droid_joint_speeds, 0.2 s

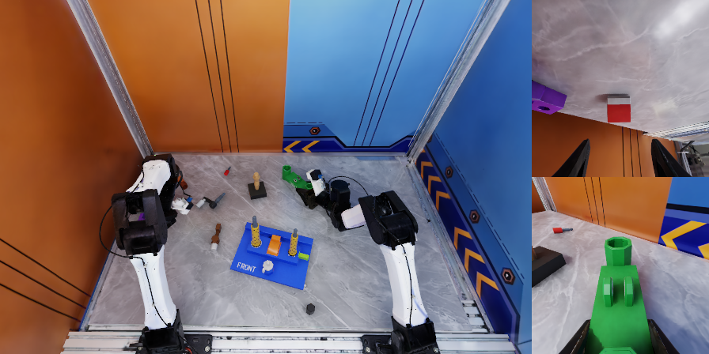R joints 15 140 72 51 -25 -6, 548 -88 26, 74 62 -25, 64 -76 -1, 46. L joints 9 126 104 -86 -23 54, 338 422 79, -34 36 -87, -75 -66 2, 58. Camera -135 49 872, 66 1 -75, 1 -100 -1

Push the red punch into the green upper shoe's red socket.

[0.00, 0.00, 0.00, 0.00, 0.00, 0.00, 1.00, 0.22, -0.24, -0.66, 0.64, 0.04, 0.31, 0.36]
